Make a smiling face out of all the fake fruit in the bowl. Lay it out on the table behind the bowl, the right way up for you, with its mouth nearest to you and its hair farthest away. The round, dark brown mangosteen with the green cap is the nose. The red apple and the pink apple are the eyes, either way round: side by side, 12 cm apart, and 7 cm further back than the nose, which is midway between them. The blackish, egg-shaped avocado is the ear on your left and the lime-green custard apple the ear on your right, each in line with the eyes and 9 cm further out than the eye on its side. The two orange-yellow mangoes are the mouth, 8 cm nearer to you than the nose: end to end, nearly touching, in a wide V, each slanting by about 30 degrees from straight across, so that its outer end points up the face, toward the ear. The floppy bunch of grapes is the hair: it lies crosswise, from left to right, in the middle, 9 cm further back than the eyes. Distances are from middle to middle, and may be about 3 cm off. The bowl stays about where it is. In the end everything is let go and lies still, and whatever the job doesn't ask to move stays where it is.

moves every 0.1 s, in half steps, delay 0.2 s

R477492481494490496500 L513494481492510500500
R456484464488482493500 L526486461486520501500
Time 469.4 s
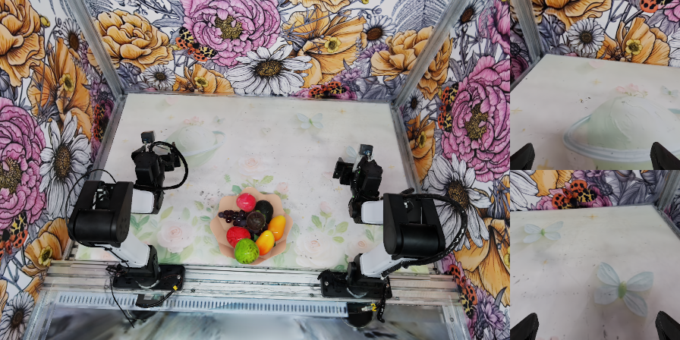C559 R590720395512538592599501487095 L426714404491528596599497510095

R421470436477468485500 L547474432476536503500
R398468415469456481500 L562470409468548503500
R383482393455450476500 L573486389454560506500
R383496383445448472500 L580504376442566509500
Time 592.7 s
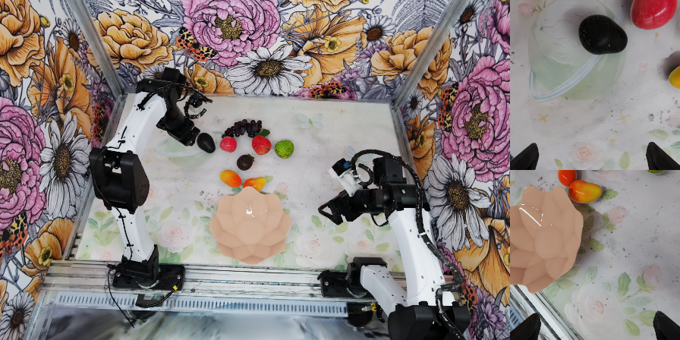C559 R558697344447579532577527558091 L447702404504598519581508442088

done
